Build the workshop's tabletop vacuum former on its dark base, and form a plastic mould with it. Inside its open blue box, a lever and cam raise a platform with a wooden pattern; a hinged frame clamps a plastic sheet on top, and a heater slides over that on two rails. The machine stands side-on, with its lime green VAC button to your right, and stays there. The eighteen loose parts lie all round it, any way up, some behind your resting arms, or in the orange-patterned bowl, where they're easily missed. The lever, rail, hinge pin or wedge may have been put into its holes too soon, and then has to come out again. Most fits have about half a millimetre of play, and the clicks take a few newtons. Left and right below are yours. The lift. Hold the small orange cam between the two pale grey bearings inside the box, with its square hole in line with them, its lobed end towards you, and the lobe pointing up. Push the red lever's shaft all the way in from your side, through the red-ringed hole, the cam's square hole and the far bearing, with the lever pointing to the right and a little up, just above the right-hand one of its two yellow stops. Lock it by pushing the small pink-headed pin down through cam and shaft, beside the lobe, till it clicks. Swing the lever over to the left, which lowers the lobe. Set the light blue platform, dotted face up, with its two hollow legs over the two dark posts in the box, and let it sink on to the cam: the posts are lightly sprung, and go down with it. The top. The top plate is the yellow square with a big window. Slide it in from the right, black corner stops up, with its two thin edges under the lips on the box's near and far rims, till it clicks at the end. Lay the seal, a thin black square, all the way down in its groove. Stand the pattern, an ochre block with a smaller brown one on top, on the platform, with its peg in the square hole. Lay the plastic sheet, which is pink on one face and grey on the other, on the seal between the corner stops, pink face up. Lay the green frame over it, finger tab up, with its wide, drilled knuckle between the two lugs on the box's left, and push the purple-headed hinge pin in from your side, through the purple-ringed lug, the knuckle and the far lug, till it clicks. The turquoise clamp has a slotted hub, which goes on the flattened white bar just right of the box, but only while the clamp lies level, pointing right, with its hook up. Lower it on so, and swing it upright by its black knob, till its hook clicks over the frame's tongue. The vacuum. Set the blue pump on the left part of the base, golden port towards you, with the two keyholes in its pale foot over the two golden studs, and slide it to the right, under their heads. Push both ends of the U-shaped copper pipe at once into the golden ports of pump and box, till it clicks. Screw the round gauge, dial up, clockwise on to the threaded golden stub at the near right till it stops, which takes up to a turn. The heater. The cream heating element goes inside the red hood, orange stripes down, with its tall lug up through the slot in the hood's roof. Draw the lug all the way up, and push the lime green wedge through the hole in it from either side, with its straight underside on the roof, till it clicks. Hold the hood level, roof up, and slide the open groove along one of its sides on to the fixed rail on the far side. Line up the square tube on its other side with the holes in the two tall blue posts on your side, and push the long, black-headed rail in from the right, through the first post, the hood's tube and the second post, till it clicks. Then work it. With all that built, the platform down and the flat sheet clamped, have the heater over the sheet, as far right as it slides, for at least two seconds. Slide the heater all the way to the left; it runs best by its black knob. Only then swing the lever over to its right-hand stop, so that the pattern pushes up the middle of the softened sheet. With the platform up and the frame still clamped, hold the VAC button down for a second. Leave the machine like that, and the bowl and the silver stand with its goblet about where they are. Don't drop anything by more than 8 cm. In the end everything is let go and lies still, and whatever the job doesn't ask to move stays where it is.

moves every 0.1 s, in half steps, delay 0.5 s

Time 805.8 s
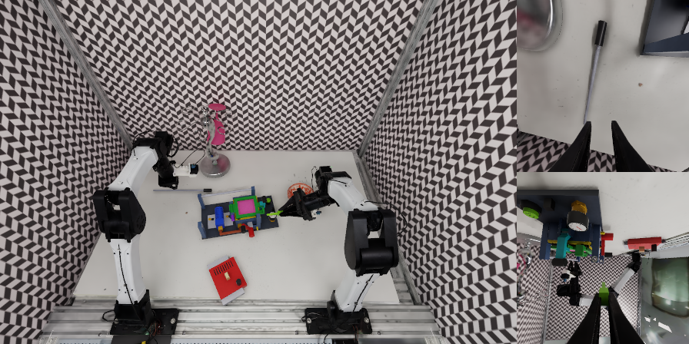C551 R519685354413547487516503401012 L417694393501599512517511402027

L516512516502514488500
L516508514502510488500
L519508517502508488500
L519508519502506488500
